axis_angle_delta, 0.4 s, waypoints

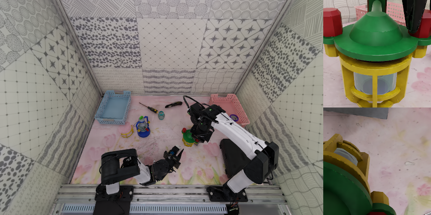R 234 -145 179, -2 2 -100, -55 -84 0, 22. L 197 -53 127, 75 -65 -10, -66 -75 0, 21. Camera -112 59 886, 63 0 -77, 1 -100 1

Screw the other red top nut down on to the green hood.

right position: 0.1 -0.4 0.0; rotation: -0.03 -0.01 -1.00 33.6; gripper: 1.7
left rotation: -0.83 -0.54 -0.13 0.6; gripper: 2.2
